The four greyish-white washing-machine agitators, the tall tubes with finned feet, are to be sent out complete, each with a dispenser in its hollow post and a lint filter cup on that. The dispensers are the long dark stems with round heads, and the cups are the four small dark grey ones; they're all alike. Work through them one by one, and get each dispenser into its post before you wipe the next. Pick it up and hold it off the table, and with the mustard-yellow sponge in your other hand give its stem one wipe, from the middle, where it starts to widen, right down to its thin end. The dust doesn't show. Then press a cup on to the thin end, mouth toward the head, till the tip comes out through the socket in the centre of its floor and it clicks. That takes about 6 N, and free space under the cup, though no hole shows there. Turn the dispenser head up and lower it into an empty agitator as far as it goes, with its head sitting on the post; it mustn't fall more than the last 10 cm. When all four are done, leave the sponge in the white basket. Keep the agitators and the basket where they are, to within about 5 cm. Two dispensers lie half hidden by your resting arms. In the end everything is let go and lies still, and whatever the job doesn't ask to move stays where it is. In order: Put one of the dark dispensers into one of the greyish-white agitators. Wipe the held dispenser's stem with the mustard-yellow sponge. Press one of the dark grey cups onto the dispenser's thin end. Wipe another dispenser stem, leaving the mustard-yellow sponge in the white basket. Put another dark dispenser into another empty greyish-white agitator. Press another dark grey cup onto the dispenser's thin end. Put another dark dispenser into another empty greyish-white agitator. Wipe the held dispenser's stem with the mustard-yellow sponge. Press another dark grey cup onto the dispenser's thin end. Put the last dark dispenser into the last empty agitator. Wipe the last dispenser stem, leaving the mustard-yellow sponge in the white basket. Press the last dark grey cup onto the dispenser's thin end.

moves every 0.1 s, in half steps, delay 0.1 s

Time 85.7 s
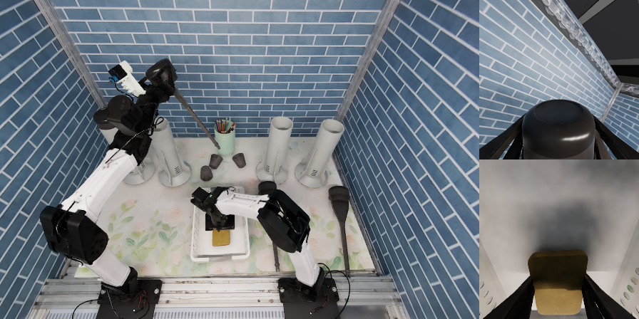C551 R487718338503600505600497509084 L441586404523456587575451455086

R496498501
R496498501
R497498503
R499498502
R497466503
R497434503
R495386503
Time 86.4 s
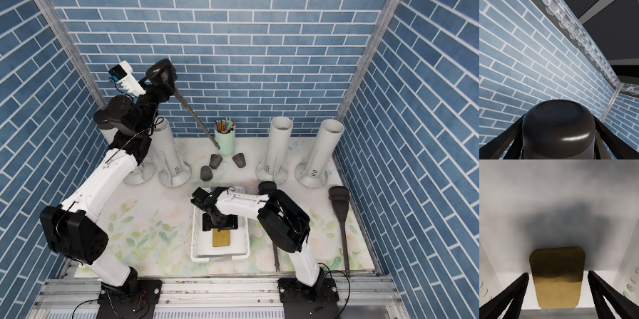C551 R487717338503600504600496509085 L441586404523456587575451455086

R495348503
R508332517505500505500
R526336529507498504500
R550398570516496506500
R568456607523494509500
